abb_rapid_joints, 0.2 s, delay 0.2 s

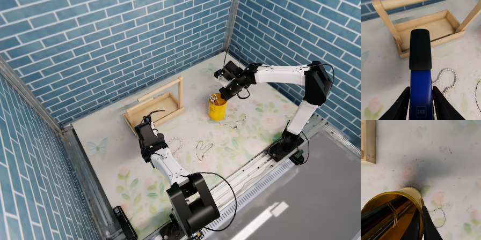R joints 20 94 68 -41 8 15, 364 -196 118, 42 1 -91, 5 -100 2, 7. L joints -5 75 44 -18 13 12, 343 237 124, 61 -27 -74, -38 -93 3, 40. Camera -116 403 934, 48 -33 -81, -57 -82 0
T_ROB_R: MoveAbsJ [20.2,93.5,68.5,-41.2,8.3,14.9], vmax, fine, tool0;
T_ROB_R: g_MoveTo 6.6;
T_ROB_L: MoveAbsJ [-4.7,75.3,44.0,-17.9,12.8,11.9], vmax, fine, tool0;
T_ROB_L: g_MoveTo 39.7;

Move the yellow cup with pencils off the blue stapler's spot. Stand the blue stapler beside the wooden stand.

T_ROB_R: MoveAbsJ [34.1,96.1,74.8,-46.2,19.7,38.5], vmax, fine, tool0;
T_ROB_R: g_MoveTo 0.0;
T_ROB_L: MoveAbsJ [-19.9,71.0,52.2,-24.1,-1.2,-1.3], vmax, fine, tool0;
T_ROB_L: g_MoveTo 0.0;
